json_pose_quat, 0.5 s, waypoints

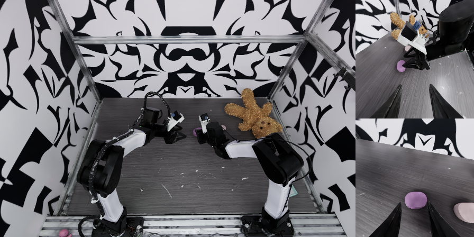R 444 -65 73, 79 30 -53, 35 -94 0, 48. L 376 41 150, 23 -86 -46, -94 -31 12, 54. Camera -115 73 879, 62 -1 -78, -1 -100 1
{"right": {"position": [0.444, -0.065, 0.073], "rotation": [0.087, -0.861, -0.156, -0.477], "gripper": 0.048}, "left": {"position": [0.376, 0.041, 0.150], "rotation": [0.344, 0.709, -0.475, 0.392], "gripper": 0.054}}

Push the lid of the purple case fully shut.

{"right": {"position": [0.456, -0.062, 0.057], "rotation": [0.088, -0.865, -0.160, -0.467], "gripper": 0.036}, "left": {"position": [0.380, 0.042, 0.144], "rotation": [0.336, 0.717, -0.471, 0.387], "gripper": 0.055}}
